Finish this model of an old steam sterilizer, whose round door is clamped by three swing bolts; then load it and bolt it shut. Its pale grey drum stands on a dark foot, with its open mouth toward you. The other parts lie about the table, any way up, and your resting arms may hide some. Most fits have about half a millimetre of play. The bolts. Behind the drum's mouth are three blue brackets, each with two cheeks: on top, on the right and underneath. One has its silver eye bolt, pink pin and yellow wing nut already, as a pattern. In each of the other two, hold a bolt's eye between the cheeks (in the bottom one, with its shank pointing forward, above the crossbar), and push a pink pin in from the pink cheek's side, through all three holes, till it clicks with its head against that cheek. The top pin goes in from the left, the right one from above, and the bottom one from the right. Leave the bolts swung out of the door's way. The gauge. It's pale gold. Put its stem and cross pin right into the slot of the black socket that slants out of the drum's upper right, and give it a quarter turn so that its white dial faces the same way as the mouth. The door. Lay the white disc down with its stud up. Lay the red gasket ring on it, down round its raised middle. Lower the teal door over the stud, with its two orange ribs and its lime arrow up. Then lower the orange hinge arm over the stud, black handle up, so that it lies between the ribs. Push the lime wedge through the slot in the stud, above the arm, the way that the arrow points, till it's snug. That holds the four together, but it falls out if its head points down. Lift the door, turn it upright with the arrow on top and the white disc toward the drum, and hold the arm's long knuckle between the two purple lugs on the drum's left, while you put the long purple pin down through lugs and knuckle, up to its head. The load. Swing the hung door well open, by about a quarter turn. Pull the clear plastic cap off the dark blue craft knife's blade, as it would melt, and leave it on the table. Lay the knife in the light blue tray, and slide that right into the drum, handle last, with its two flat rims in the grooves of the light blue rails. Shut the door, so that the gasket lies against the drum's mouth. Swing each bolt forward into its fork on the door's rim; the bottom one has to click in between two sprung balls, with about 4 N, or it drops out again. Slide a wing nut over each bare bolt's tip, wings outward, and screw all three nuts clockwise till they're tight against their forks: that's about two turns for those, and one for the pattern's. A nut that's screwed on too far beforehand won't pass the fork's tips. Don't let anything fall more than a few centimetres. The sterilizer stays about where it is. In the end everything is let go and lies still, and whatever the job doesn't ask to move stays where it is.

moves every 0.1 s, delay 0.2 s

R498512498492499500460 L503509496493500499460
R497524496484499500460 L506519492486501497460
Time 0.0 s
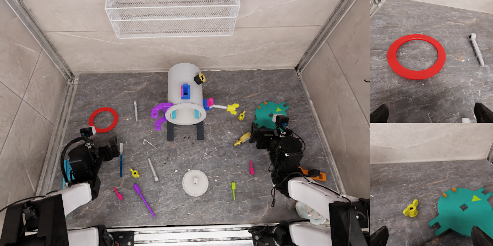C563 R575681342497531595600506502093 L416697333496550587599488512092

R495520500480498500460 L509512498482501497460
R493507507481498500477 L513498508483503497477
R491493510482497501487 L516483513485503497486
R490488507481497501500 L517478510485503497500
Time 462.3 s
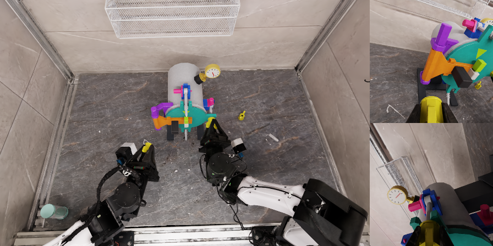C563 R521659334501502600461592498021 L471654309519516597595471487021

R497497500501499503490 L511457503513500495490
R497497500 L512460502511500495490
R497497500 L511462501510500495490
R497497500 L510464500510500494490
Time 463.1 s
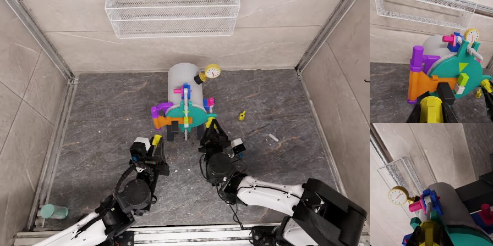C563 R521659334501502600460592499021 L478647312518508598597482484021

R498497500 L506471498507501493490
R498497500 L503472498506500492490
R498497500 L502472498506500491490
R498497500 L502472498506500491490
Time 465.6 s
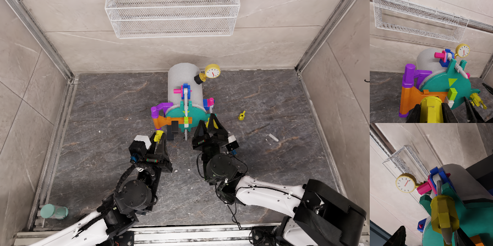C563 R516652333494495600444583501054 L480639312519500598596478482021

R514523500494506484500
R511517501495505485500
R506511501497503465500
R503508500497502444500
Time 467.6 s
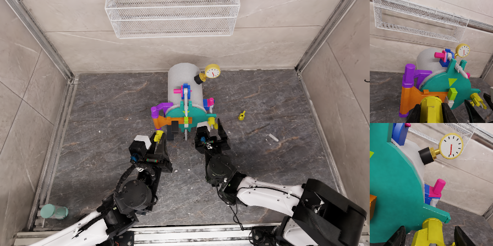C563 R520659333498501600588452502054 L480639312519500598596478482021

R501501500499501459500
R501501500499501475500
R501501500500501484500
R501501500500501488500
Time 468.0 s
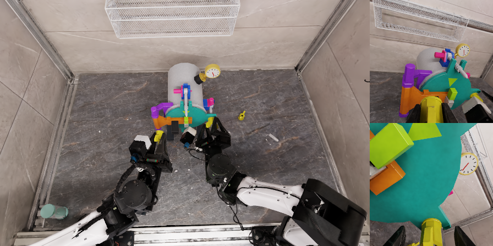C563 R520659333498502600553415502054 L480639312519500598596478482021

R501500500500501490500
R501500500500501492500
R500500500500500495500
R500500501500500497500
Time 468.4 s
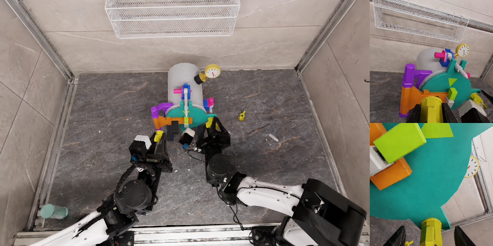C563 R520659333499502600546411502054 L480639312519500598596478482021

hold
hold
hold
R500500500500500501460
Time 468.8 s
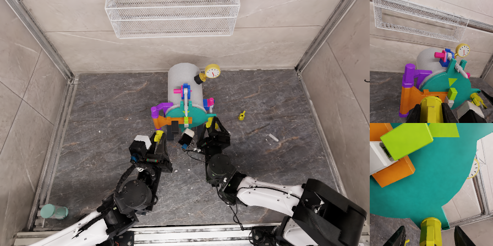C563 R520659333499502600542409502054 L480639312519500598596478482021

R500500500500500501460
R500500500500500501474
R499501500500500501490
R499501500500500501490
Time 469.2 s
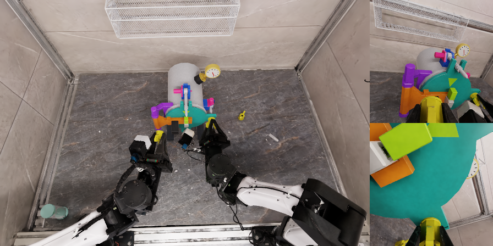C563 R521659333499501600542409502021 L480639312519500598596478482021

R499501500500500501490
R499501500500500515490
R499501500501500529490
R499501500501500542490
R499501501501500552490
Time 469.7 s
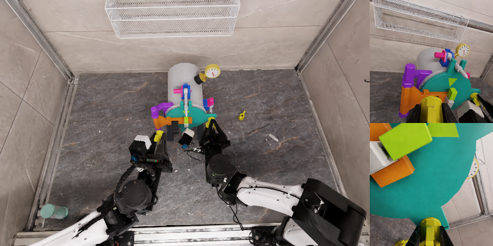C563 R521659333499501600543410502021 L480639312519500598596478482021

R499501501501499545490
R498501500501499536490
R498501500501499527490
R499501500500499523490
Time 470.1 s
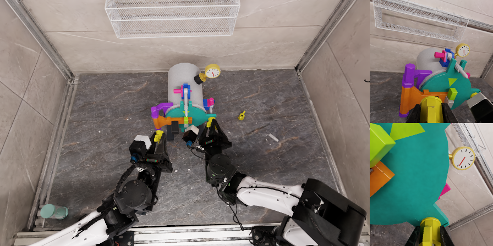C563 R521659333500501600564424501022 L480639312519500598596478482021

R498501500500499520490
R498501500500499518490
R499501500500499517490
R498502500500499516490
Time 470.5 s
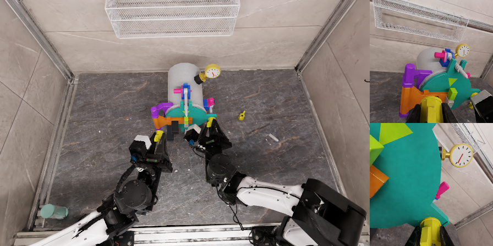C563 R521659333500501600570429501022 L480639312519500598596478482021

R498502500500499516490
R498501500500499515490
R498501500500499515490
R498502500500499515490
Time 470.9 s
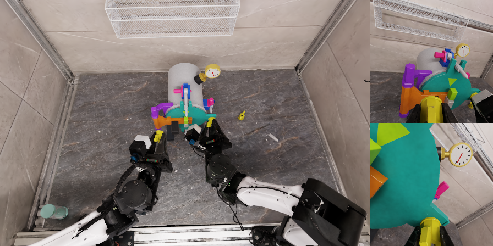C563 R521659333500501600571430501022 L480639312519500598596478482021

R498502500500499514490
R498501501500499514530
R498501500500499514530
R498501500500499510519
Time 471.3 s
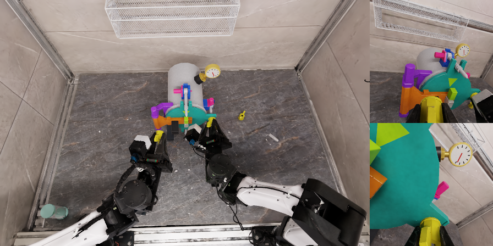C563 R521659333500501600573432501027 L480639312519500598596478482021

R498500500500499504500
hold
hold
R501499497500501491500
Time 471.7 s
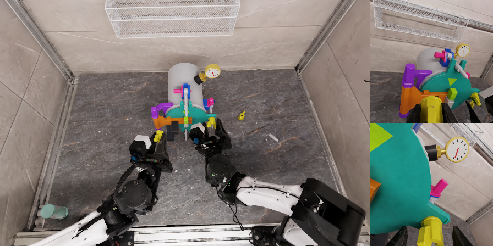C563 R521659333500501600581441501051 L480639312519500598596478482021

R503498495500502484500
R504499489500503485500
R505499484500503488500
R504499476500503492500
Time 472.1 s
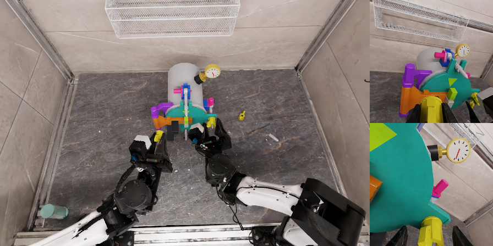C563 R521659333500502600577437501051 L480639312519500598596478482021

R504496472500503495500
R506492470501503498500
R509492470501503498500
R513494473501503497500
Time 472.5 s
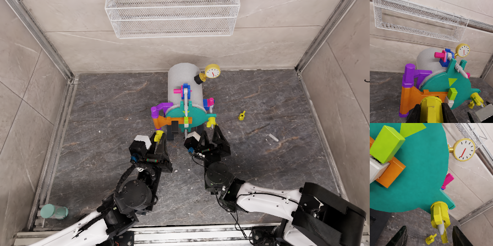C563 R520661327500503600572431502051 L480639312519500598596478482021

R516496475501504496500
R520496476500505495500
R523495475500506495500
R528495470501506494500
